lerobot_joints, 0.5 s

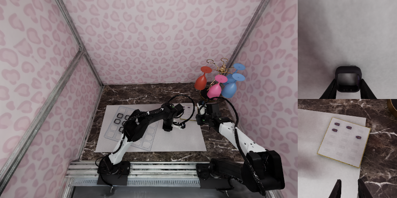R joints 7 70 41 -24 -3 -4, 315 -255 108, 57 12 -81, 21 -98 0, 27. L joints -52 132 105 -64 0 48, 270 -41 22, -2 2 -100, -99 17 2, 37. Camera -117 36 887, 60 6 -79, 4 -100 -5
{"right_j1.pos": 7.0, "right_j2.pos": 70.2, "right_j3.pos": 40.7, "right_j4.pos": -23.9, "right_j5.pos": -3.0, "right_j6.pos": -3.7, "right_grip.pos": 29, "left_j1.pos": -51.9, "left_j2.pos": 131.7, "left_j3.pos": 105.0, "left_j4.pos": -63.8, "left_j5.pos": -0.1, "left_j6.pos": 48.0, "left_grip.pos": 39}

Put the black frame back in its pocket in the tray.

{"right_j1.pos": 7.0, "right_j2.pos": 70.2, "right_j3.pos": 40.7, "right_j4.pos": -23.9, "right_j5.pos": -3.0, "right_j6.pos": -3.7, "right_grip.pos": 32, "left_j1.pos": -46.6, "left_j2.pos": 118.4, "left_j3.pos": 95.4, "left_j4.pos": -66.7, "left_j5.pos": -0.8, "left_j6.pos": 54.2, "left_grip.pos": 0}
